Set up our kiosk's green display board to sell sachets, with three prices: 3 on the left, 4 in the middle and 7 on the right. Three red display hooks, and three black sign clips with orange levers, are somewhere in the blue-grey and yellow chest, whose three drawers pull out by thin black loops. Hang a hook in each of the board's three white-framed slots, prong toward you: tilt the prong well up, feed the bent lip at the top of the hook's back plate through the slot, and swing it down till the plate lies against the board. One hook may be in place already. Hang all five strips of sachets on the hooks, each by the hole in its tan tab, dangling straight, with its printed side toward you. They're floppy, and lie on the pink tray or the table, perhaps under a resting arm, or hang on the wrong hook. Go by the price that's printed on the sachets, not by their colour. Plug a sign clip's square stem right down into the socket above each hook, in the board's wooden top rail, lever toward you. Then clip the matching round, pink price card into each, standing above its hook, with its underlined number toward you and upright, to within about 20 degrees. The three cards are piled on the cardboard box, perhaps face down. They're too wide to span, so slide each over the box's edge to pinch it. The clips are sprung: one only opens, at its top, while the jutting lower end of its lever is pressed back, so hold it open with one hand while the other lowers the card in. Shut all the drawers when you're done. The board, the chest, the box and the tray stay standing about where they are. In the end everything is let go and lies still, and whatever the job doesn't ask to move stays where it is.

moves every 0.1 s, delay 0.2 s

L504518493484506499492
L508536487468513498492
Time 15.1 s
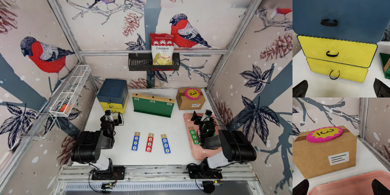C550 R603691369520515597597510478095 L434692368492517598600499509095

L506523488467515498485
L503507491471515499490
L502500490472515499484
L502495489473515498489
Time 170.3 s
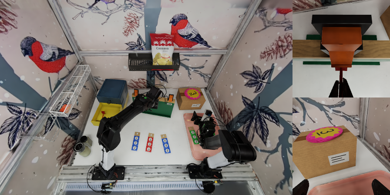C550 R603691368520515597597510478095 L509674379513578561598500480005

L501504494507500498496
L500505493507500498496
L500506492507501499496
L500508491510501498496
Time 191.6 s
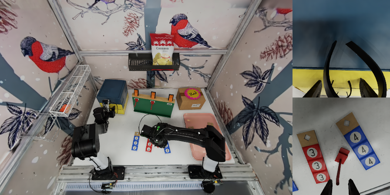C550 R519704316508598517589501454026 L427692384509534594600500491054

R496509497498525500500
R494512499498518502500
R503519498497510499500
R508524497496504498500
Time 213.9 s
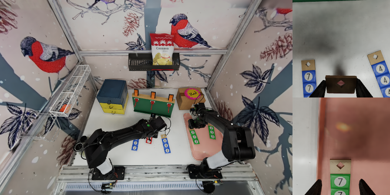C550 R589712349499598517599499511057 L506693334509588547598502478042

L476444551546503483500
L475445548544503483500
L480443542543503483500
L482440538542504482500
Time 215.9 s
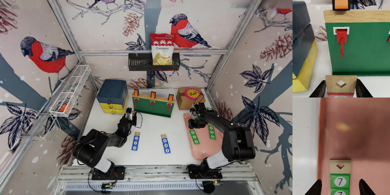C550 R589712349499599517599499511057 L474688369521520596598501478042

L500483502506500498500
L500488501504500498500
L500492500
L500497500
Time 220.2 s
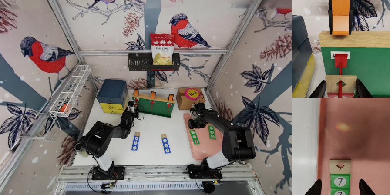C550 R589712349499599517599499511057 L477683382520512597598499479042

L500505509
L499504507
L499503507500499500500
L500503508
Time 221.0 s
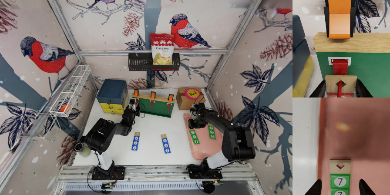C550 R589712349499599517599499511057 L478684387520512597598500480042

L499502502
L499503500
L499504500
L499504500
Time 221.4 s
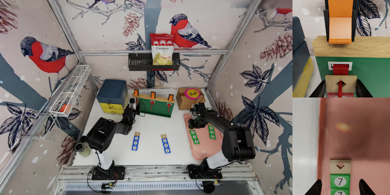C550 R589712349499599517599499511057 L478683388519511597598499481042

L500503500
hold
hold
hold
R501508507503500500500
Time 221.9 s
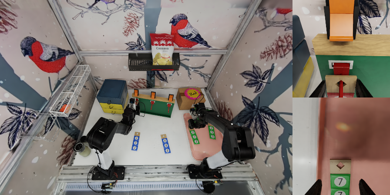C550 R589712349499599517599499511057 L478684389519512597598499481042

R503514512505500500500
R503514512505500500500
R503516510503500500500
R502517507
R502519504
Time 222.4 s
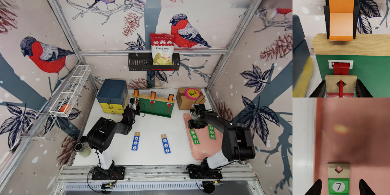C550 R589715350500598520599498511057 L478684389519512597598500481042

R501515503
R500512502499500500500
R500511500498500500500
R500513497497500501500
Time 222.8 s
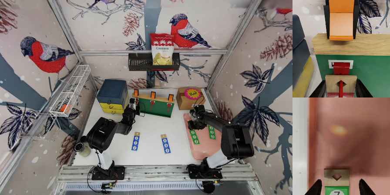C550 R590718351500598521599498511057 L478684389519512597598500481042

R500514495496500500500
R500514494496500500500
R499511497497500501500
R499509498
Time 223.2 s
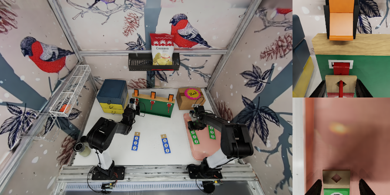C550 R590720350500598519599498510057 L478684389519512597598500481042

R499508500
R499507500
R499507499
R499507499
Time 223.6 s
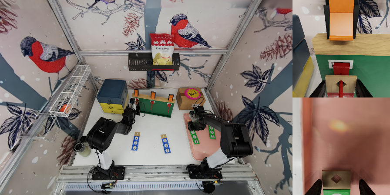C550 R590721349500598519599498510057 L478684389519512597598500481042

R499506499
R499503500
R499503500
R499503500
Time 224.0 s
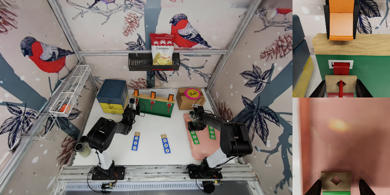C550 R590722349499598518599499510057 L478684389519512597598500481042

R499503500499500500478
R499503500499500500478
R500503499499500499488
R500503498498500499495
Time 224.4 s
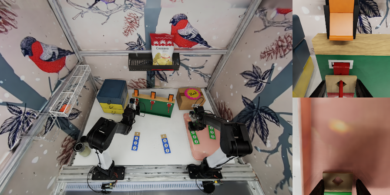C550 R590722349499598518599499510045 L478684389519512597598500481042

R501503498498500499495
R501503498498500499495
R501503498498500499505
R501503498
R501503498
R501503498
R501503498
R501503498
R501503498
R501503498
R502488493503502499500 L500500500500499500519
R503474488507505498500 L500500500500499500519
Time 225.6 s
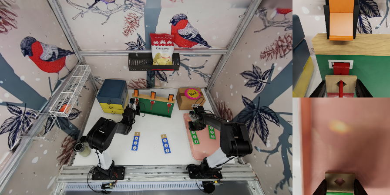C550 R590722350499598518599499510041 L478684389519512597598500481042

R504454483514506497500 L499500500500499500513
R505437484520508497500
R507426490527510495500 L497500485499501500500
R510425494529512494500 L495499469
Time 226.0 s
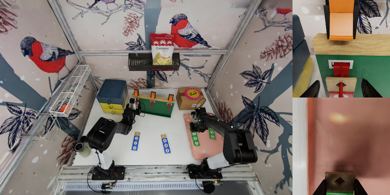C550 R590715346500597526600498507041 L478684389519512597598500481060

R507429500535513491500 L489510451492502502500
R504432507540515489500 L487516443488501503500
R486443513544514490500 L487529445477499505500
R474447521548514492500 L488544449468497508500
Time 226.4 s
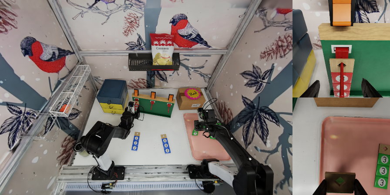C550 R590691344509580559599490498041 L475686377521518596598501479060

R458453526549512498500 L491547456464496508500
R450452528549513504500 L491548458462495508500
R442452520547512512500 L492543460461495508500
R436453509545510518500 L494534460462495507500
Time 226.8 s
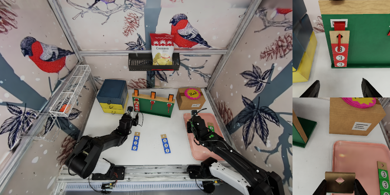C550 R576686347514557581598482496041 L474691365519538590598501479060

R439459500539507521500 L494530457461495506500
R444461496534504523500 L494532451458494507500
R455464500528504524500 L495532446454495507500
R461467503525503523500 L497532442451495508500
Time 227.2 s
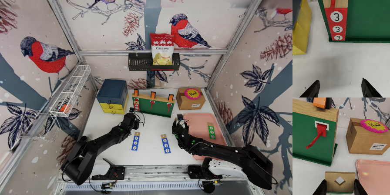C550 R552684349508530595599486496041 L475697357514567573598500481060

R473476512519505518500 L499534441448495508500
R480485519514507512500 L501532441447496509500
R491488524509509508500 L503528450452496508500
R498488528505510505500 L504523458458497507500
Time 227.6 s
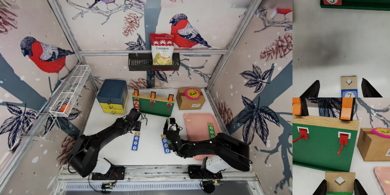C550 R539685350504515599600496497041 L477703347508591541599499484060

R504484520504509505500 L504519474470497505500
R504484511504506505500 L504516487480497504500
R502487503504504504500 L500510491488497503500
R501488501503503504500 L498505491491498503500
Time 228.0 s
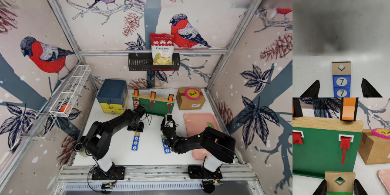C550 R538686358511513599599497490041 L481710342503600508599498485060

R501488501503503504500 L496503489493498503500
R501487501504503504500 L496502489494498503500
R500488501503502504500 L495504489494498503500
R499489501503501504500 L494504489494498503500
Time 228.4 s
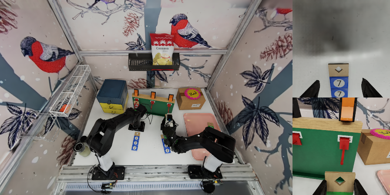C550 R538686358511513599599497489041 L482710342503600506599498485060

R499491501502501503500 L495504491494498502500
R499493500502500503500 L497502493496499502500
R499495500 L499500497
R499497499
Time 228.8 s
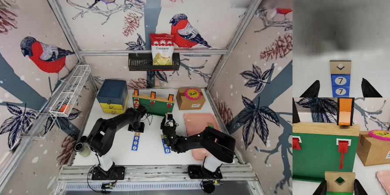C550 R538684358513511599599499487041 L481711340500600502599500487060

R500498499
hold
hold
R500502499
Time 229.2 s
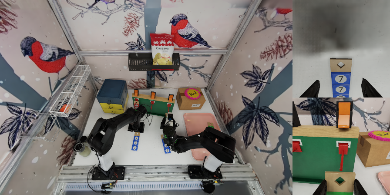C550 R538683358513510599599501487041 L481711340500600500599500487060

R500503499
R500503499
R500503500
R500503500
R500502500
R500502500
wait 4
R500502503499501499500
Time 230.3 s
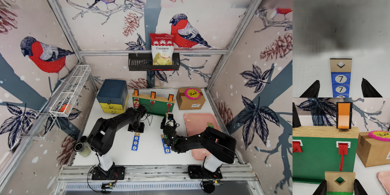C550 R538683358513510599599501487041 L481711339500600500599500487060

R501504505
R501504506499502498500
R501504508499503499500
R501504510499503499500
R501503513499504499500
R501503510499503499500
R500504507
R499505505
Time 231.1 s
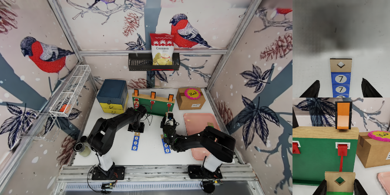C550 R538683360514510598599501486041 L481711339500600500599500487060

R499505504
R499505504
R499504504
R499503504
R500502503
